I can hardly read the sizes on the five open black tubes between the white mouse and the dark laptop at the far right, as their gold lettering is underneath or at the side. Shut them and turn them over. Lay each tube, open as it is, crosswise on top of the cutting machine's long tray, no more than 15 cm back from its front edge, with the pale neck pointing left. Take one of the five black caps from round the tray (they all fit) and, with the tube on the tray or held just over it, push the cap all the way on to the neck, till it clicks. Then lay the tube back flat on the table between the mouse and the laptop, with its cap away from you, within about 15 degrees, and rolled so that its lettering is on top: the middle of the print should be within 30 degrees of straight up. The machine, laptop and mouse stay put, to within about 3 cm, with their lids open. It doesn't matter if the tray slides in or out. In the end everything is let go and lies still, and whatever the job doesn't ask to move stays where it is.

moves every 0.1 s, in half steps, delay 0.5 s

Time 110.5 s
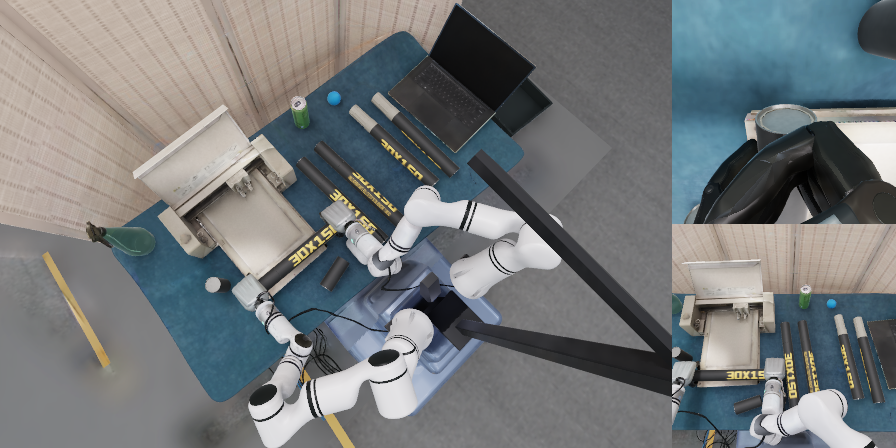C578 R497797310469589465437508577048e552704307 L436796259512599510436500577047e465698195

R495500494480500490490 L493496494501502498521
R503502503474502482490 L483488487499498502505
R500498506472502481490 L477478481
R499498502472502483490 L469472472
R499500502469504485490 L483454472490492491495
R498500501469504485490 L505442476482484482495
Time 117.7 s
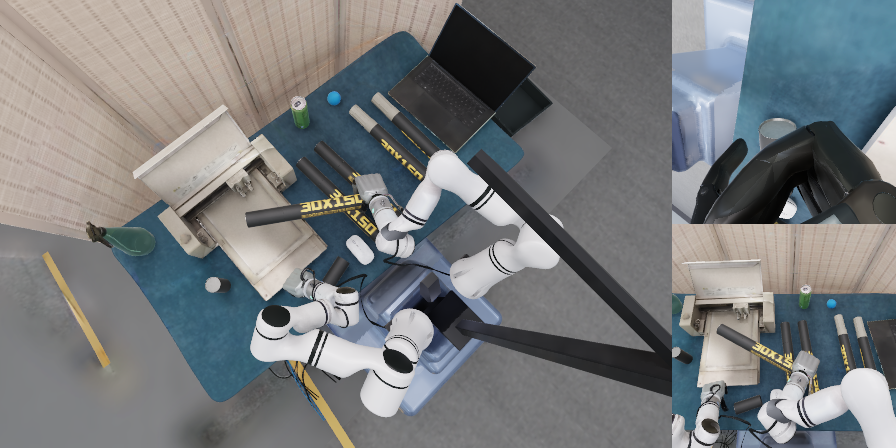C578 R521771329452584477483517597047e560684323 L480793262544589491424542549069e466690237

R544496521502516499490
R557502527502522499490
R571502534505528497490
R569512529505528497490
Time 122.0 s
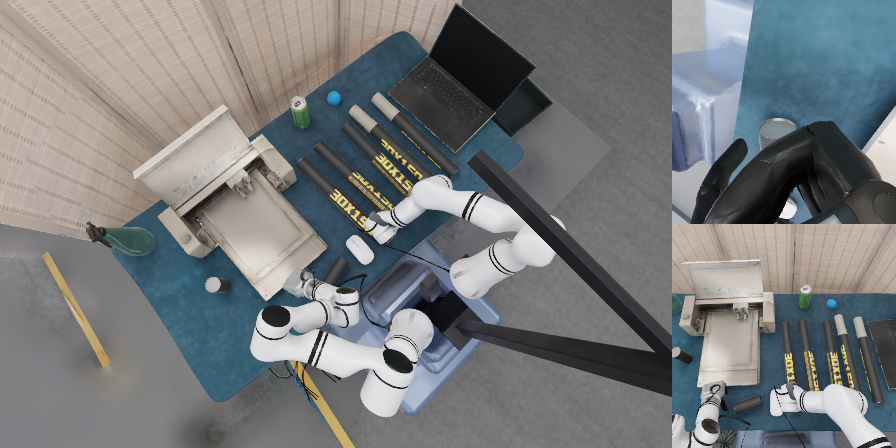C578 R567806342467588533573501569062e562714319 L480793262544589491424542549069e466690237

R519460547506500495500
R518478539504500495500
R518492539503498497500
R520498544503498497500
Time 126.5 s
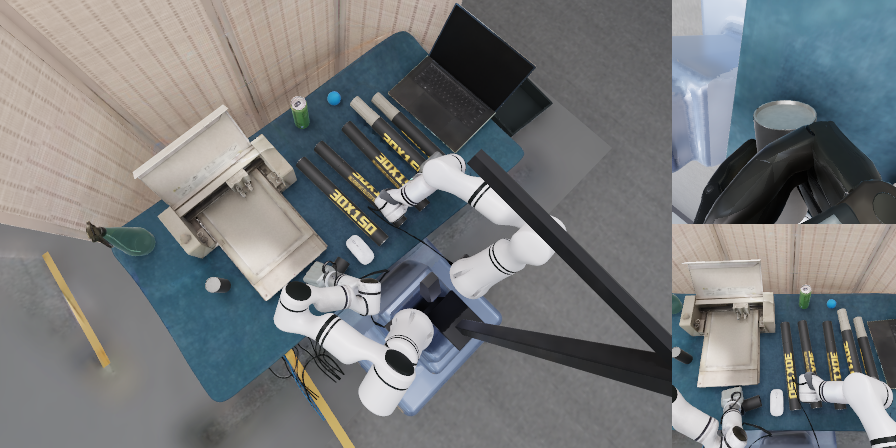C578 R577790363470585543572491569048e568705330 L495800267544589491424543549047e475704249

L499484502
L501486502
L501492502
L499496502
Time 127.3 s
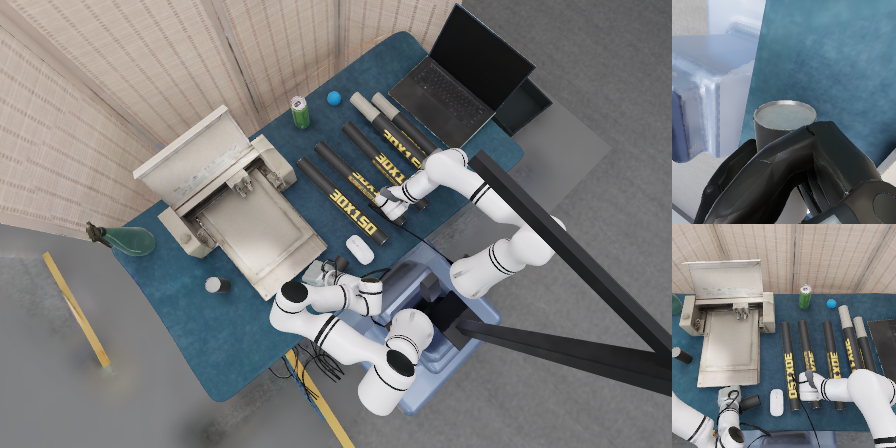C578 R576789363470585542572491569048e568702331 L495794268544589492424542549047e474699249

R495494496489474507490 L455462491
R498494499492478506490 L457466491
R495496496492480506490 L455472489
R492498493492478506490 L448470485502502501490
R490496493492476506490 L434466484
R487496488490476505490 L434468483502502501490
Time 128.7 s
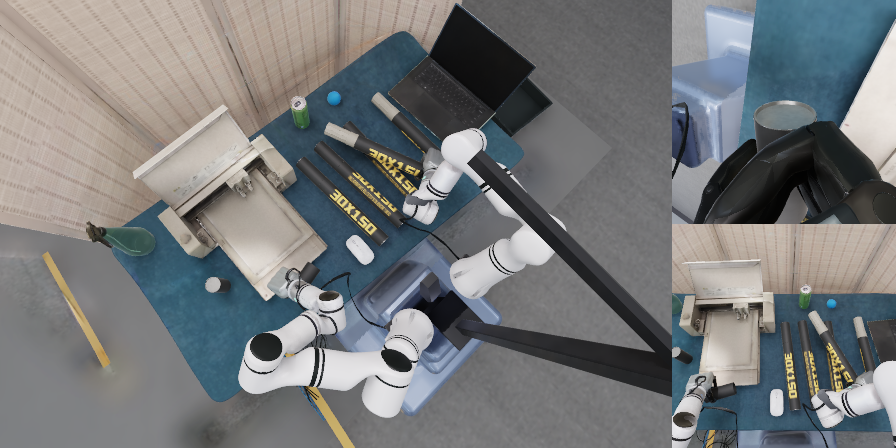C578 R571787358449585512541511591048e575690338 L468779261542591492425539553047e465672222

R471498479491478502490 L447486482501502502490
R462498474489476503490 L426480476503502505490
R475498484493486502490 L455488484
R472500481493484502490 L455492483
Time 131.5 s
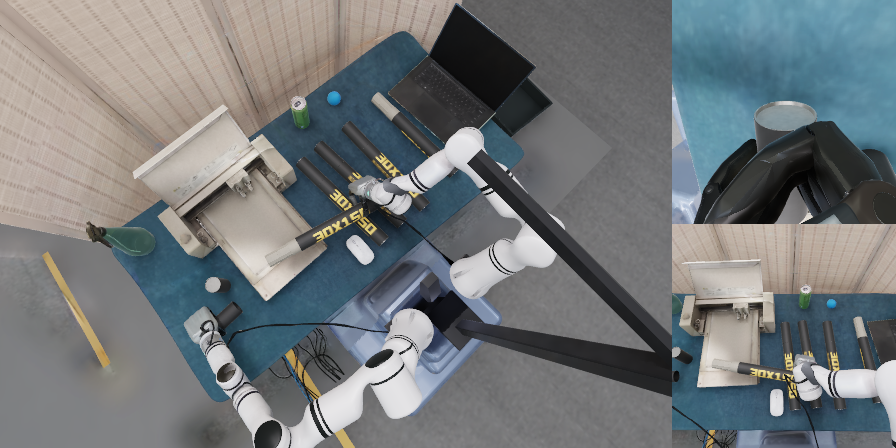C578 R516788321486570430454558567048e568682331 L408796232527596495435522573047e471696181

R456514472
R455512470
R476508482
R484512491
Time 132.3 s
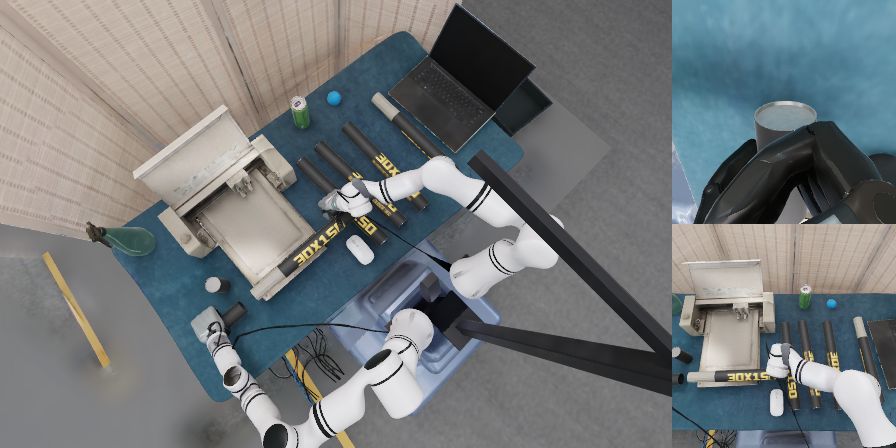C578 R499792311499565424448564556048e558693321 L409798232527596496436521574047e473702179

R495510494501500498490
R499512498
R501512498502500499490
R500510500
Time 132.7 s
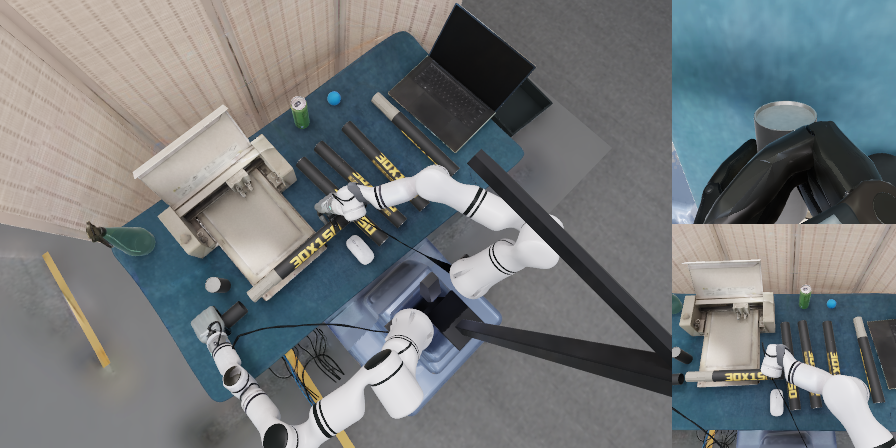C578 R496795310499565424448564556048e556696317 L409798232527596496436521574047e473702179

R499510502502500499490
R499506502502500499529
R500504500501498498529
R499500502501498498518
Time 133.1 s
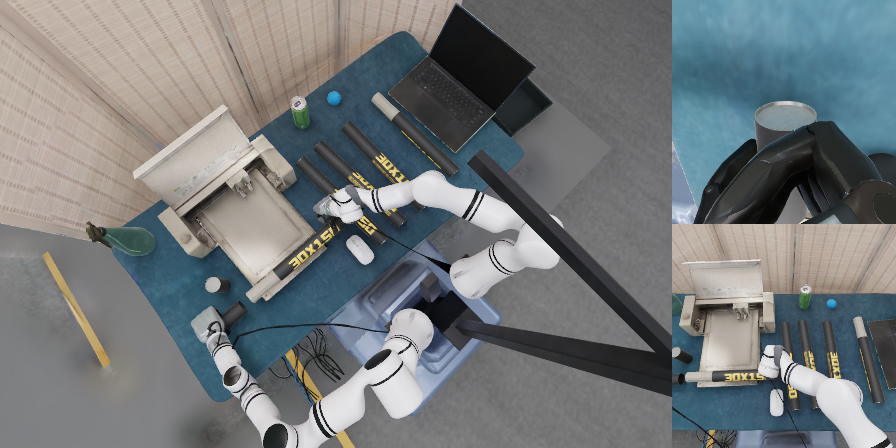C578 R495797309499566425449565557048e555698315 L409798232527596496436521574047e473702179

R500500500500500500506
R501500498
hold
R501500504
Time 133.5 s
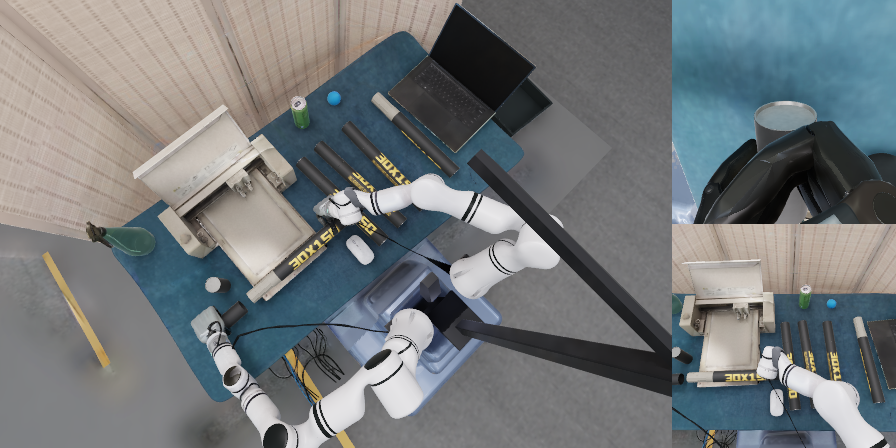C578 R495798310500567425449564557062e554699314 L409798232527596496436521574047e473702179

R501500504
hold
hold
hold
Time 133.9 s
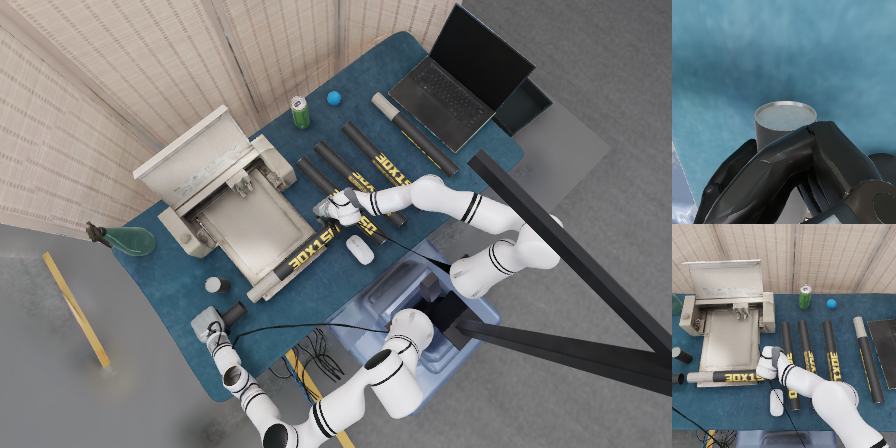C578 R495798309500566425449564557064e554700313 L409798232527596496436521574047e473702179

hold
Re510526509
Re519554512
Re522568504
Re521572492
R513508504499506496500e519570485
R527516508498508491500
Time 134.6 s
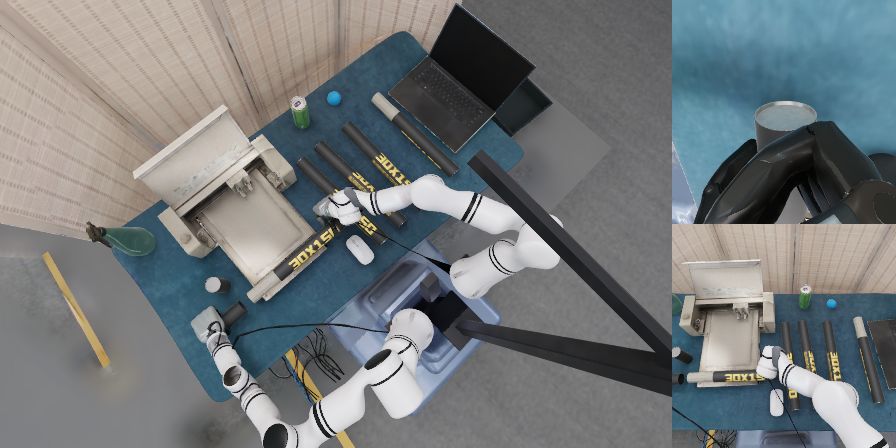C578 R495798310500567426449564557064e555703314 L409798232527596496436521574047e473702179

R531518509498506491500
R523512507500504494500e512536493
R513508504e507530490
R505502504
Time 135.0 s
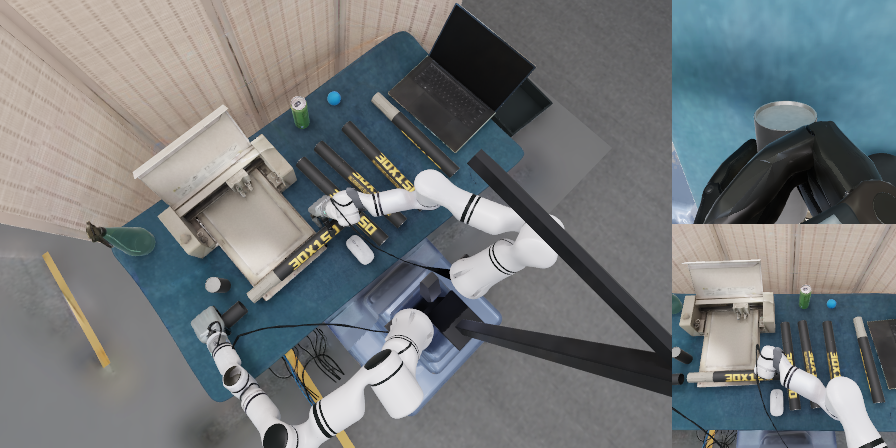C578 R491796308499567426445562556064e557710314 L409798232527596496436521574047e473702179

R504502507
R503500505
hold
hold
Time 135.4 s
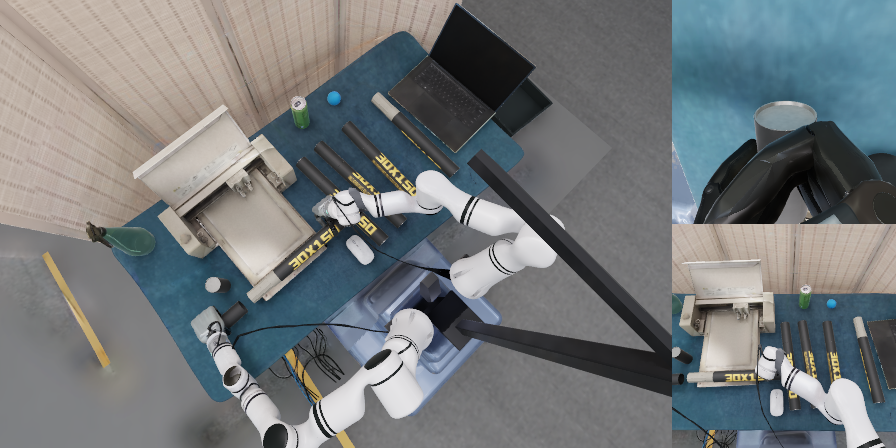C578 R495798309500567425448564557064e559714314 L409798232527596496436521574047e473702179

hold
hold
R499496502507504511500
R499492504516506524500
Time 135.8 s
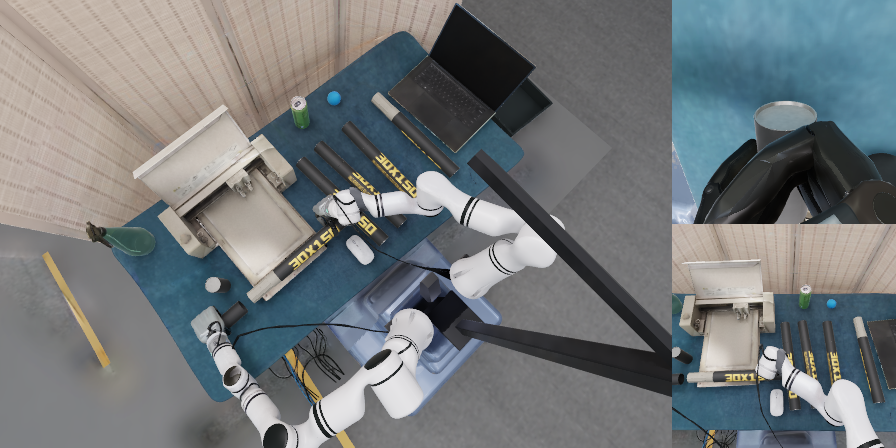C578 R495798310500567426449564558064e559715313 L409798232527596496436521574047e473702179

R504494507523504528500
R506494508523504528500
R506498502524502524500e523508521
R506500500527500523500e507498511
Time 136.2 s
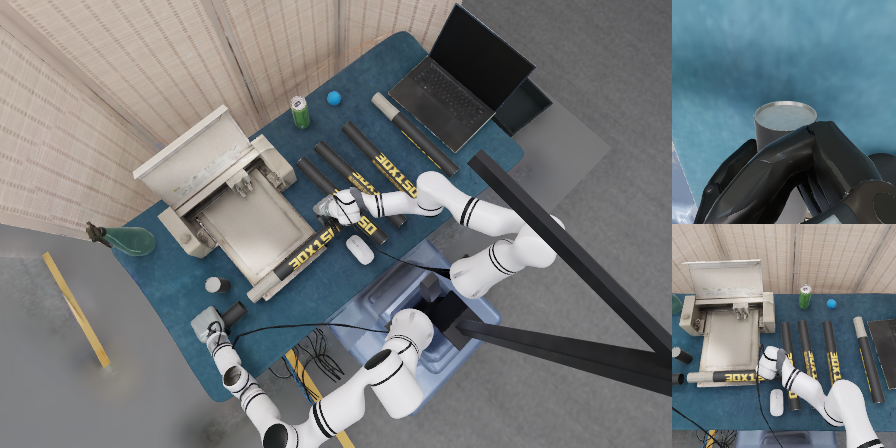C578 R494798309496568426448561560064e561717315 L409798232527596496436521574047e473702179

R506502500532494518500
R507506498533496514500
R506510495536498511500
R504512495539496509500e463500449
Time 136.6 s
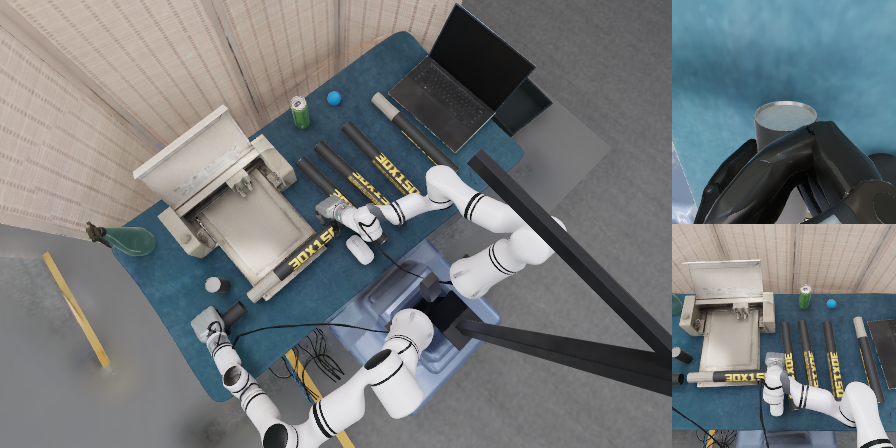C578 R495796310477575438441540570065e568723320 L409798232527596496436521574047e473702179

R501506498524498505460e471490471
R501502502511498499460
R501500504502500501478
R500500500500500500481
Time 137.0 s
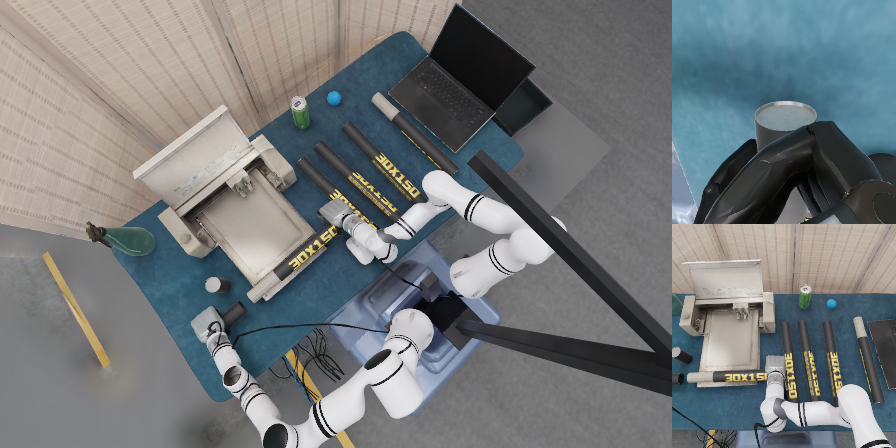C578 R496797310469585456437516576065e567724317 L409798232527596496436521574047e473702179

R500500500500500500481
R500500500500500500481
hold
hold
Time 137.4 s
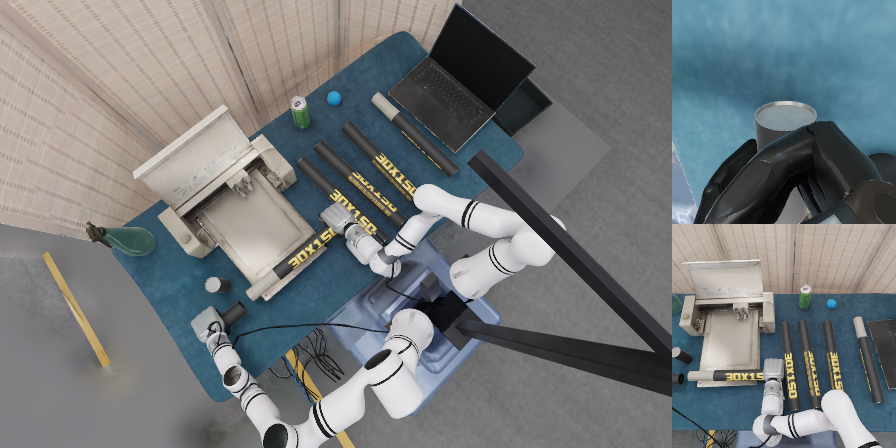C578 R496798309468588465436507576047e564724313 L409798232527596496436521574047e473702179

R500492500490500499490
R500486500479498500490
R496488505475498493490
R497496503474498484490e496454534
R494496498472500481490e490450526
R496496501475498480490
R494496498474498482490
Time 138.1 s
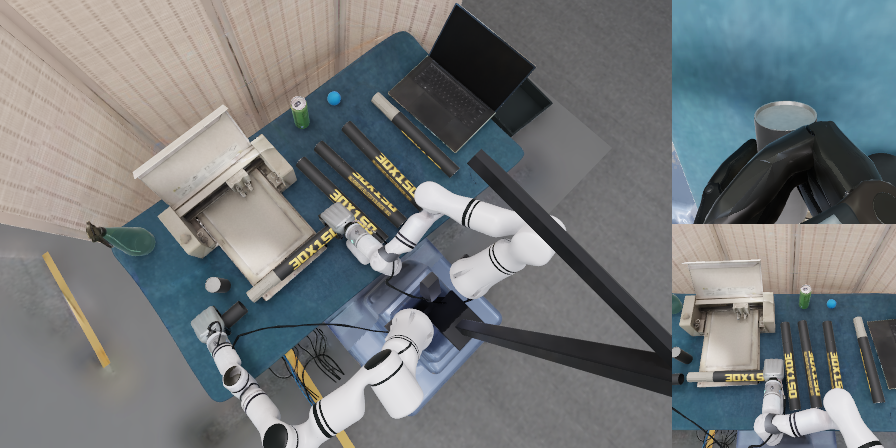C578 R496797309470585457435515575047e565721316 L409798232527596496436521574047e473702179

R494496498474498482490
R492496498472498481490
R492498498472500481490
R491496495472502481490
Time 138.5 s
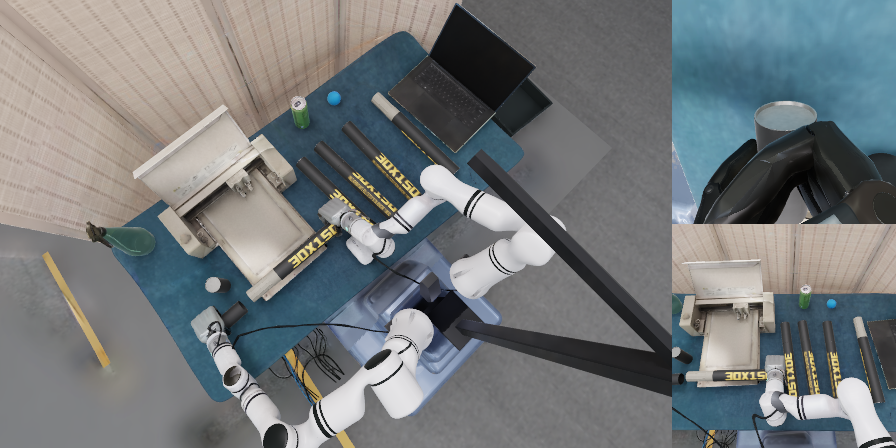C578 R496797310482581444437535570047e565715322 L409798232527596496436521574047e473702179

R492496493475500480490
R492504491486502485490
R492510491498504493490
R498510491
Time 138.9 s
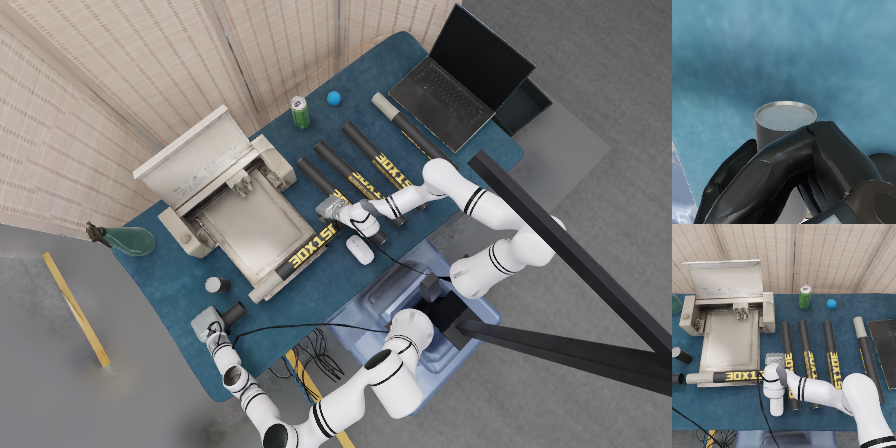C578 R496797311497570428443558559047e562711320 L409798232527596496436521574047e473702179

R497502495502500499529
R498500499501500498529e493490494
R498500499500500500519
R497498503500500500506
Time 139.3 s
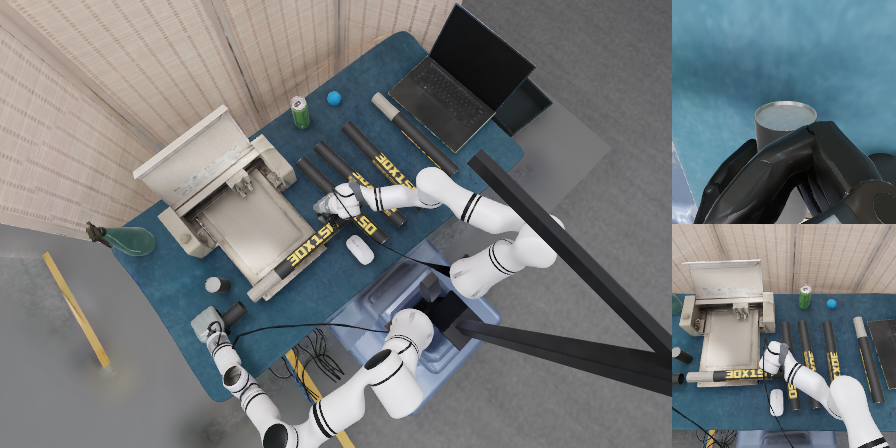C578 R496798310503564423450567554047e558710315 L409798232527596496436521574047e473702179

hold
hold
hold
hold
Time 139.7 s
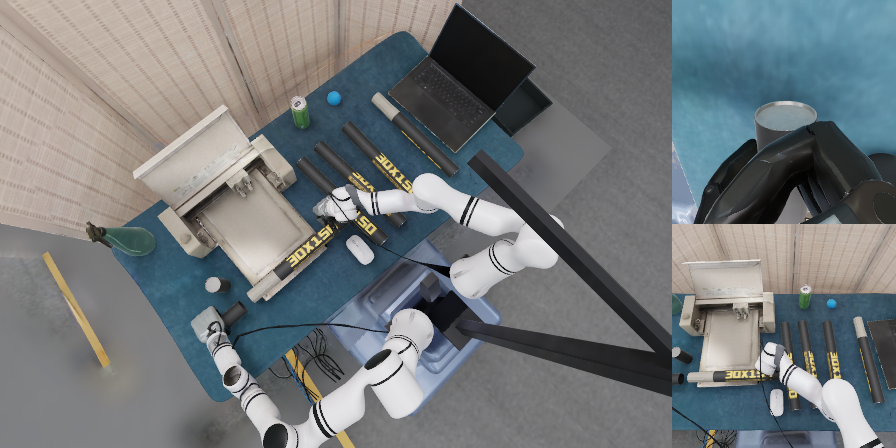C578 R495798309503565424450567555064e556709312 L409798232527596496436521574047e473702179

hold
hold
hold
R501496502509506513500
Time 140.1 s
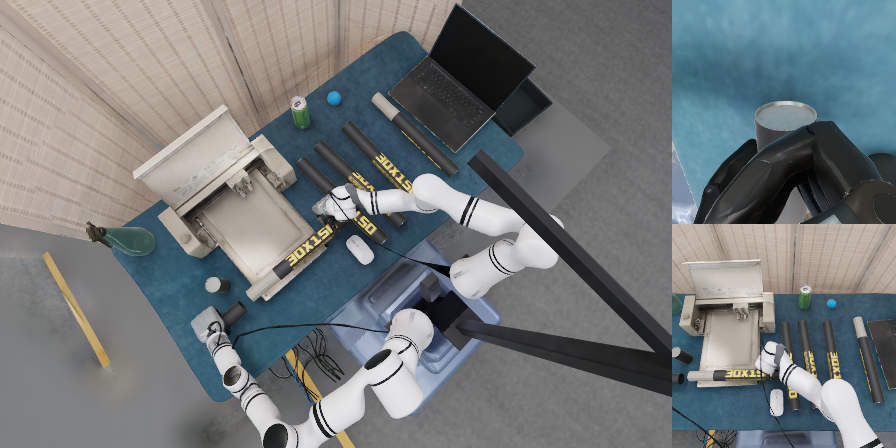C578 R495798310504565424450567555064e556709312 L409798232527596496436521574047e473702179

R500494506516512524500
R511496512520506523500
R507494512522504523500
R507496506525500522500 L505502525500504500490
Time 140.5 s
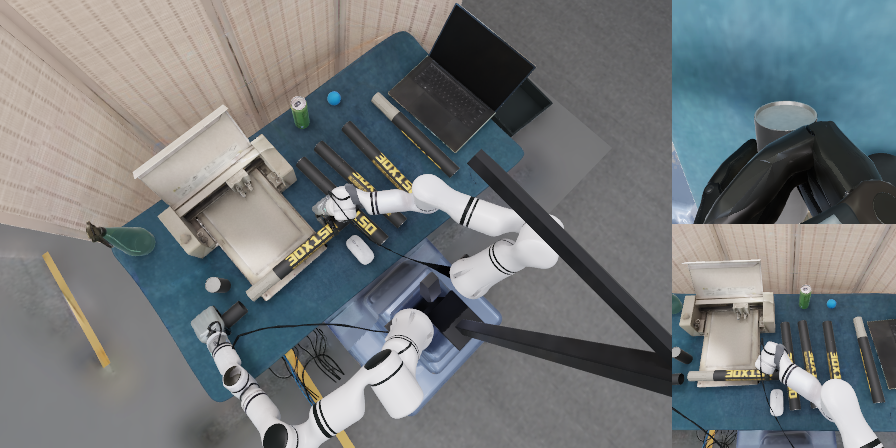C578 R494798309500565424450566556064e558709315 L409798232527596496436521574047e473702179

R507500504525500520500 L510502551500508500490
R506504500528498517500 L519502549500506500490
R507508498531496514500 L524500530
R505510497535496510500 L521500514
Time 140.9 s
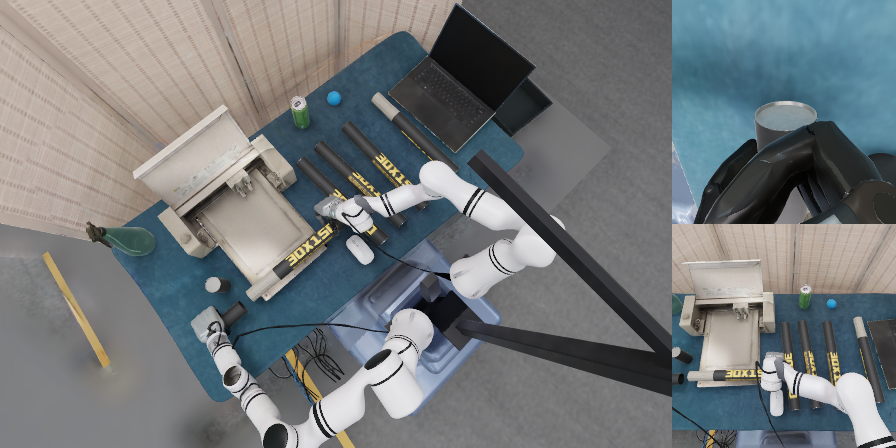C578 R494797310485572432445551566064e562709321 L409798232527596496436521574047e473702179

R505512497535498508500e468514445 L517500513
R503508497522498504460e476500462 L516498511
R502502501508498500460 L519494514
R499500502500500500477 L519494514
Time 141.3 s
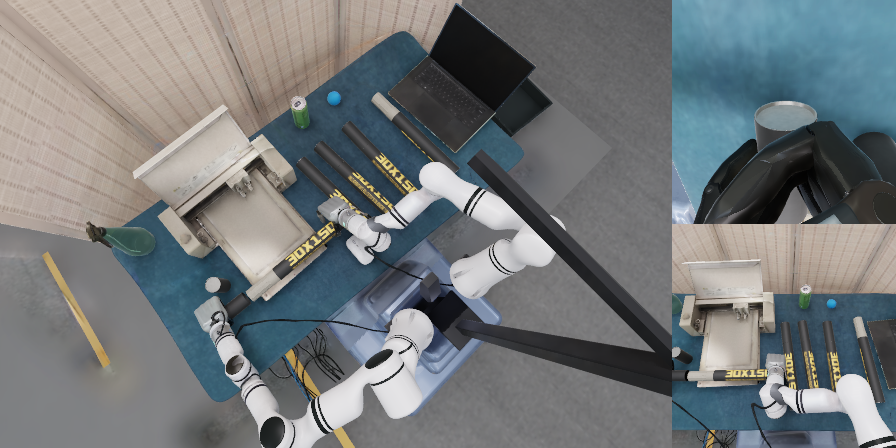C578 R496797310474581447439529574064e562711320 L412798241526596495439521576047e471702182

R499500502500500500481 L519496514
R500494500500502500481 L523494515
R502488501500502500481 L524490518
R499488502e491476502 L542492533
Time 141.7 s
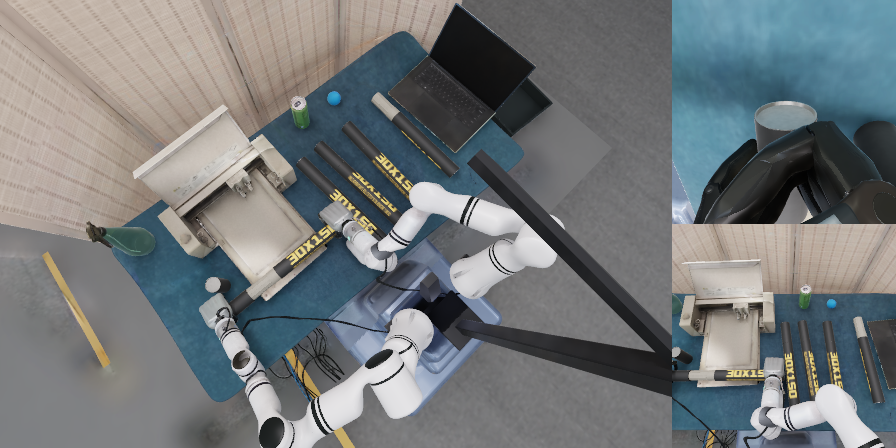C578 R496799309472587460437515576047e558713313 L414798242525597494437521575047e471700182

R497490503e490476499 L559496547
R493492496 L549500540
R497496497 L538500532
L536500527
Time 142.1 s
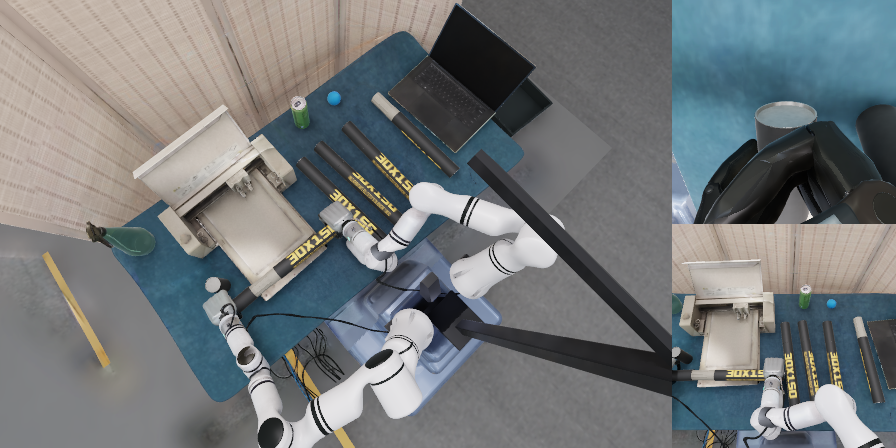C578 R497798309473587460438516577048e557712313 L418796245525597494438521575047e470699182

L538500532
L529500523
L524500518
Re493486496 L522500517
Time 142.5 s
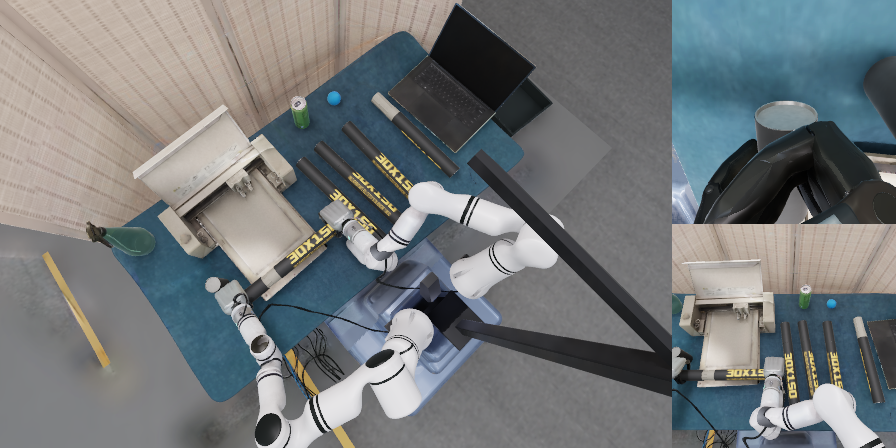C578 R496797310472587460438515577048e556710313 L426796252526596494438521575047e469698184

Re493484496 L517502513
L514502510
L514500510
L512500510
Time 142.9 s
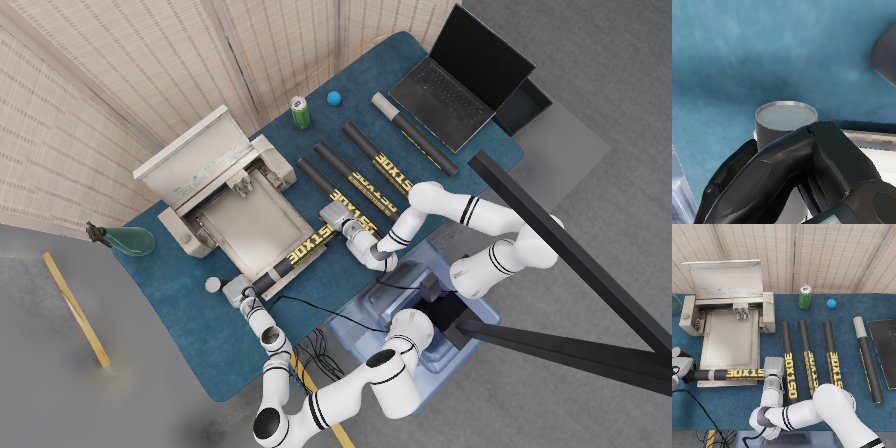C578 R496797310472587460438515577048e556709313 L433796258526596495438521576047e468698187

L516500511
L519500514
L520500516
Re493486496 L517502513
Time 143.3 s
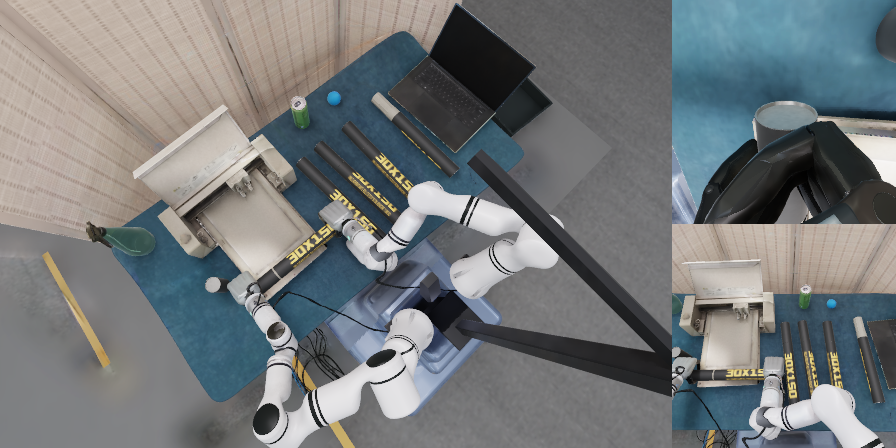C578 R496797310472587460438515577048e556708312 L435796259525597494438521575047e468699188

Re495488496 L514502510
L512500508
L512500508
L512500508
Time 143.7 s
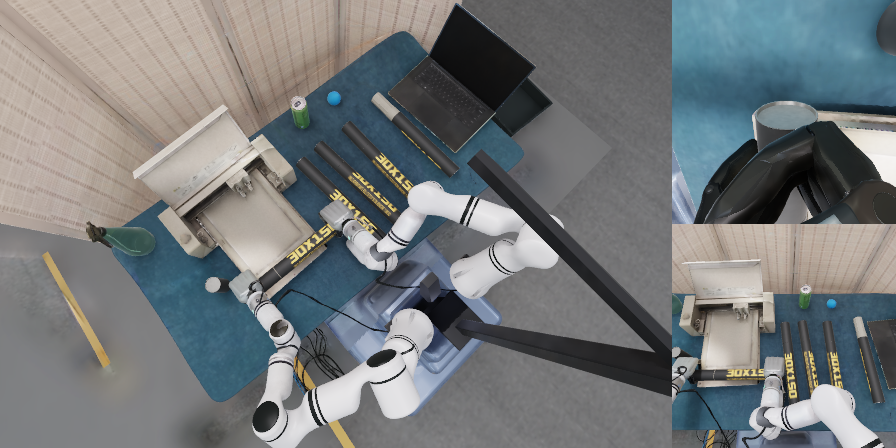C578 R496797310472587460438515577048e555708312 L436796260525597494437521575047e467699189

L512500508
L512500508
L512500508
L514500510
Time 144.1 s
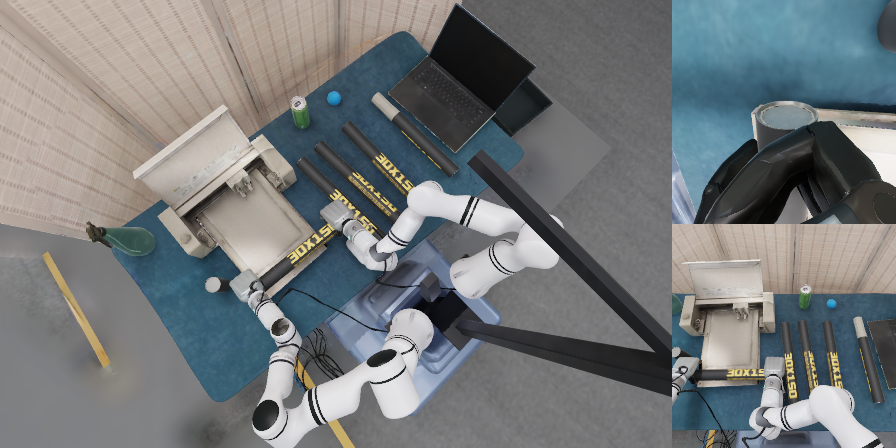C578 R497797310472588461438515577048e555706312 L436796261525597494437521575047e467700189

L516500511
L517500513
L519500514
L519502514503502497490
L519502514504502495490
R497500497 L519500512504504495490
R497500497 L517500511504504495490
R497500495 L517500511504502495490
R497500497 L517500513504502495490
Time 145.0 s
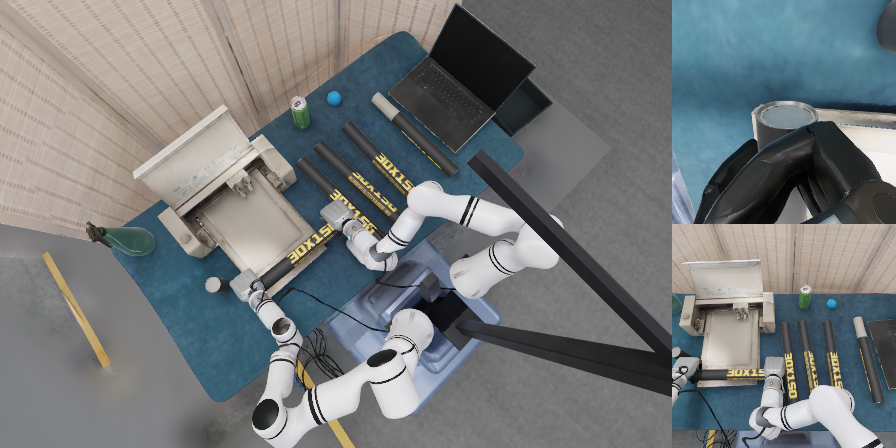C578 R497797310472588461438515577048e555706312 L436796261524597493437521575047e467700190

R497500497 L517500513504502495490
R497500497 L517500513504502495490
R495500496 L508500507504502495534
R495500496498498499490 L502500501503502497534
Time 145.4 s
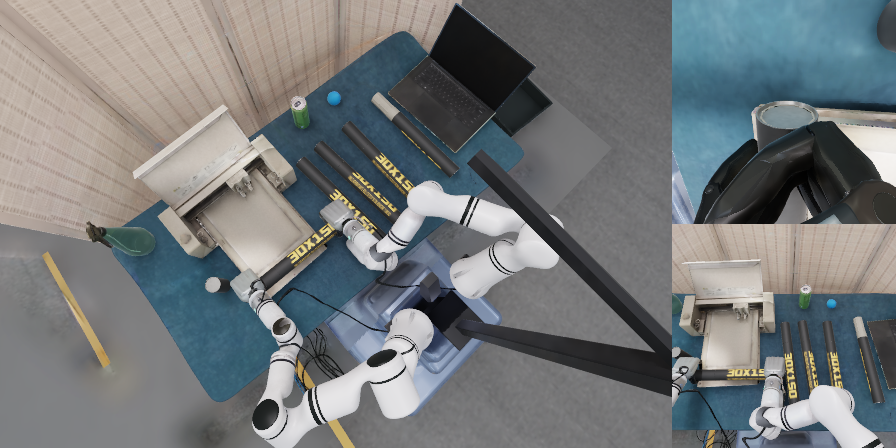C578 R497797310472588461439515577048e555706312 L437796261524597494437521575047e467700189

R497498497496498501490 L497496497503502497521
R500498506494502498490 L485490487500500500505
R500498506494502498490 L472480481
R499498502492500500490 L461472476
R502490501492500500490 L457464477492498514513
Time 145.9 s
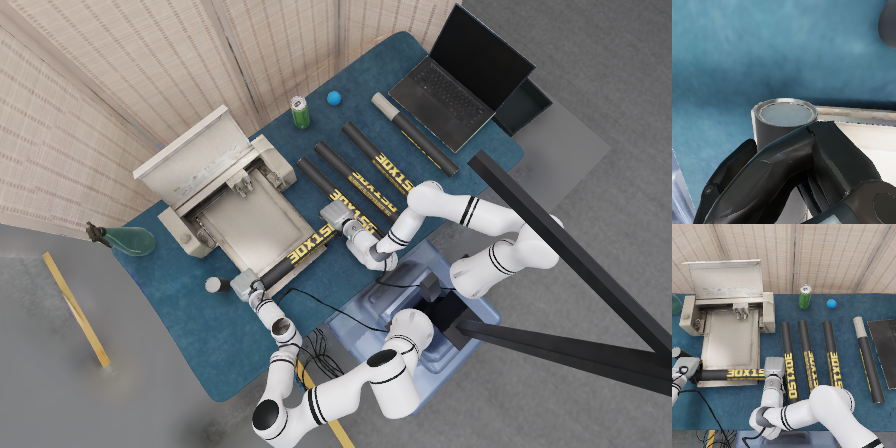C578 R496797309473587459437517576048e555706312 L438796262526596495439521576068e467699189

R502482501492500500490e503474518 L463458483484500526513
R501470502494500498490 L470452497480502532508
R501464502494500498490 L465448498480502532500
R507462504496516499490 L462446503480502532500
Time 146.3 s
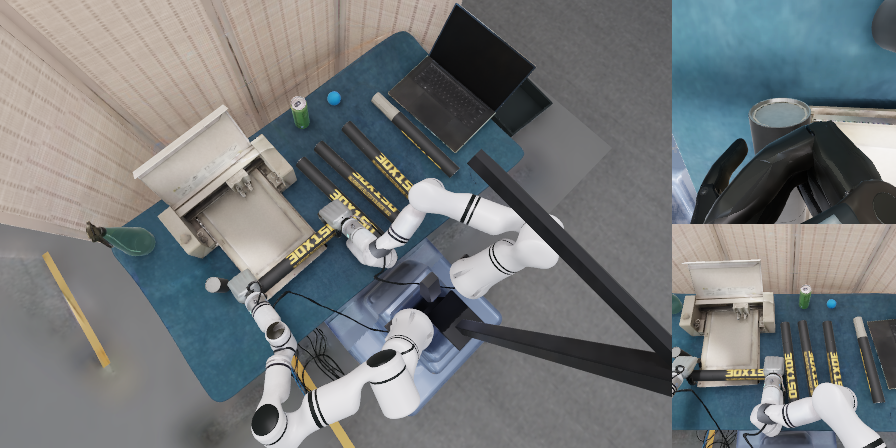C578 R496796309473585455438520576048e556704315 L432791258525597494438521576071e467695189

R516466509500532500490 L461448505480502532500
R534458518502538501490 L462452510480502532500
R548448527502538501490 L462456510480500532500
R555448533502534499490 L467470511481500528500
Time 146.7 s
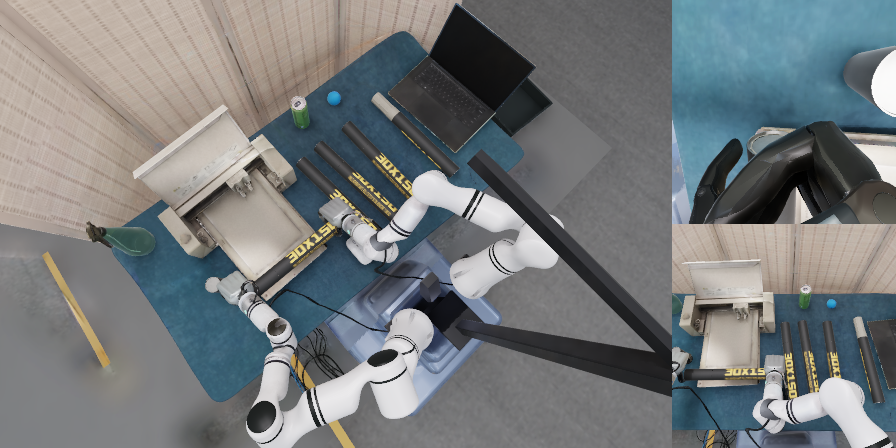C578 R496791309473583452438523575048e556700317 L425783257506598482436517574078e465690193

R554454530502528499490 L472478510485500523500
R554460530500526500490 L476484510487500521500
R556466535501524498490 L477488508487502521500
R558470536502524499490 L477494508486502521500
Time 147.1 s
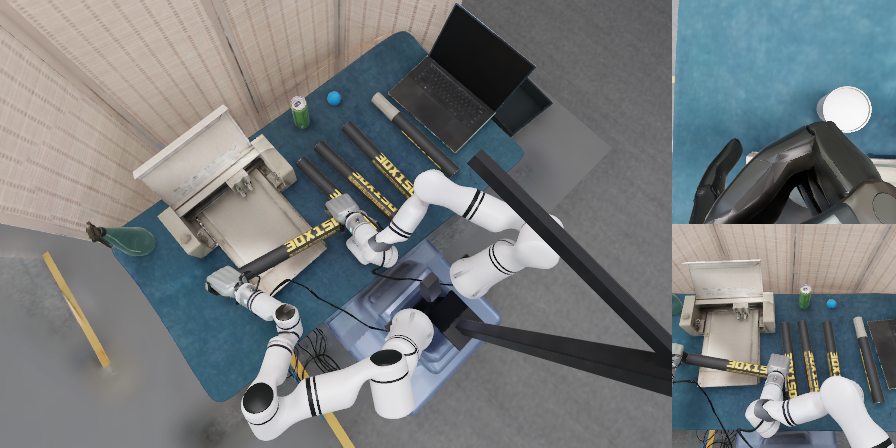C578 R504781314460583462461522589048e556696317 L416772258481592466433513573078e463688203

R561470535502524499490 L477494508486500521500
R539482522501514498490 L488496507492500512500
R541486525500514500490 L488502507492500512500
R552486528500520500490 L482502505489500517500
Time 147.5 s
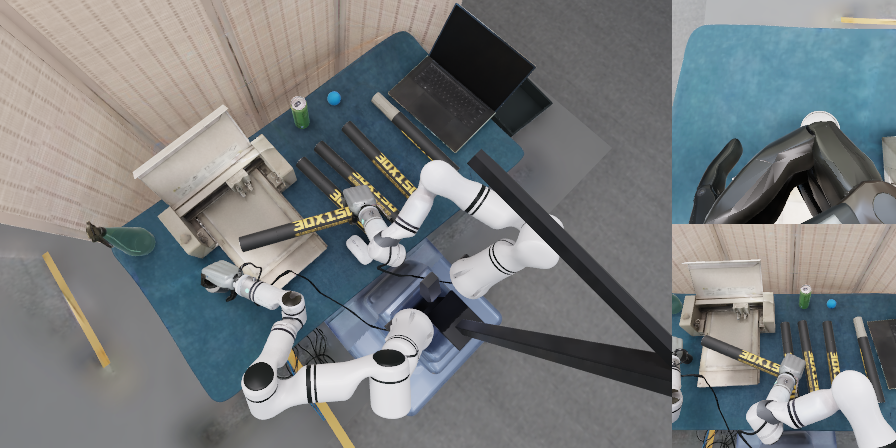C578 R514773320453583470478521595048e558692321 L411769260467584458432509572079e462691211

R568484539501524496490 L483506508487502521500
R541490523501514498490e513472512 L491504503492502512500
R543494525501514498490e512470510 L493508502492500512500
R554496529500516500490 L488508505488500519500
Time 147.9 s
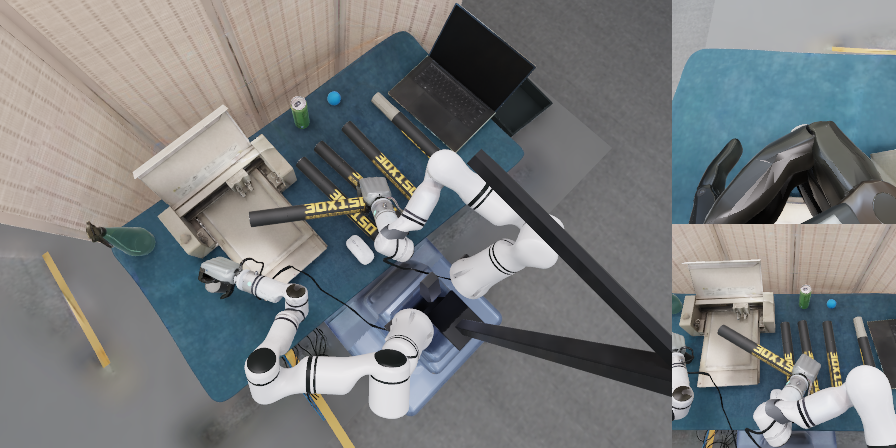C578 R523769325450583477490521597048e561689325 L407769262458577452431507572079e462696217

R570498539501522498490 L489514507486502521500
R545500526501514496490 L494510505492502512500
R543506525501514496490e510478507 L496510501492500512500
R555512531500518500490e517478511 L494510500488500519500
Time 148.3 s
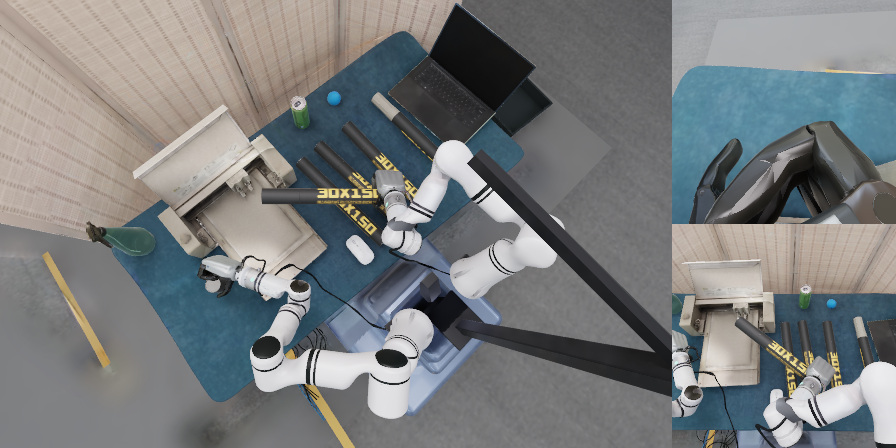C578 R531767330447583483501520598048e565687329 L405769262450570448431504572079e463702221

R570512538503522497490 L498516501486502521500
R545508524501514498490 L499512502492502512500
R543514523501514498490 L500504500
R552522530501520498490e519500514
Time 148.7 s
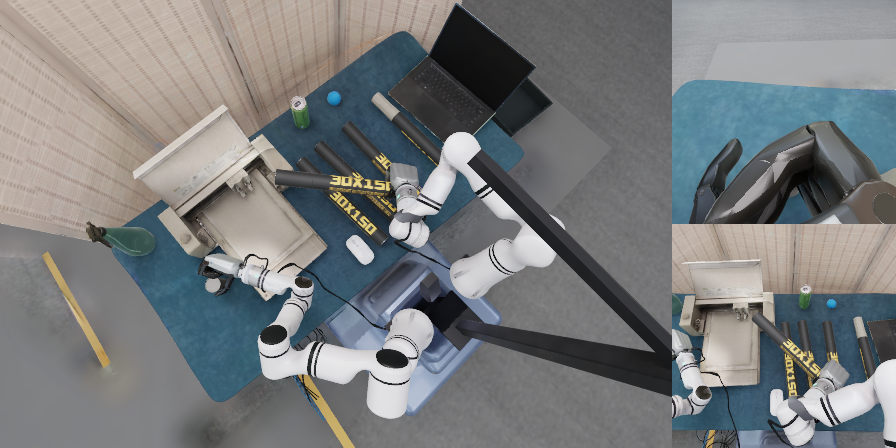C578 R541768336446583490513520597048e569685333 L403771263443559444431502572079e466709226

R565528534501522496490e525502516
R541518523501514498490
R539524522501514498490
R545532526500520500490
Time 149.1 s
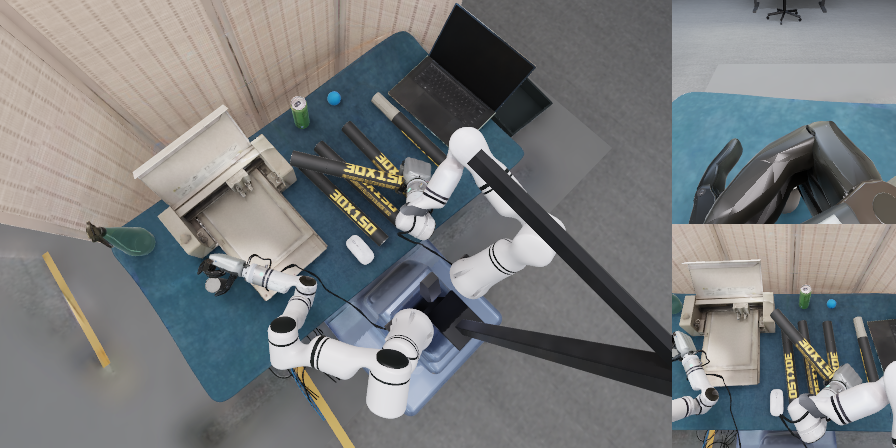C578 R551770342445583498525519595048e572684335 L403774264437550441432500573079e469714229

R560540530501524498490
R536526519501514498490
R534530518501516498490
R541542525501522498490
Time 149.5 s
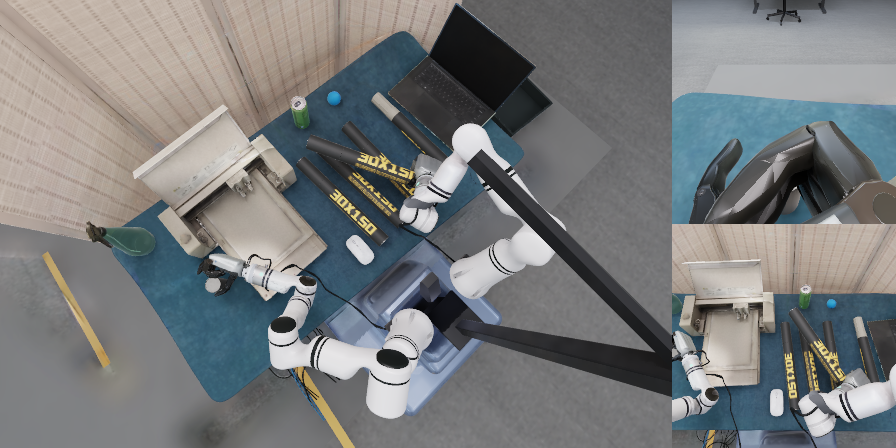C578 R560774347445584505536518591048e576686338 L403773264437550441432500573079e469715229

R551552526501526498490
R543556523501526498490
R540558520501528498490
R528540512501520498490
